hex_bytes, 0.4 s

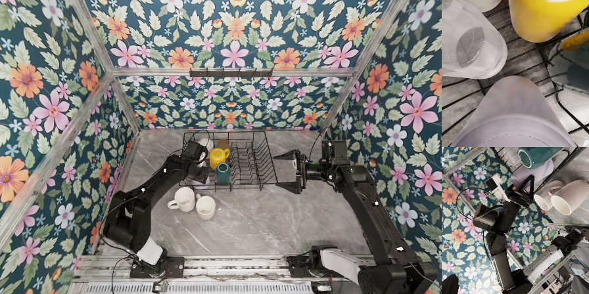R 205 587 372, -89 37 25, 14 76 -63, 95. L -97 773 472, 16 90 40, 93 0 -37, 70. Camera 899, 0 77 63, 100 0 0

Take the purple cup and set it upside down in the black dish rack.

8008008008008008000027F380280C7F07FC7FF1DC
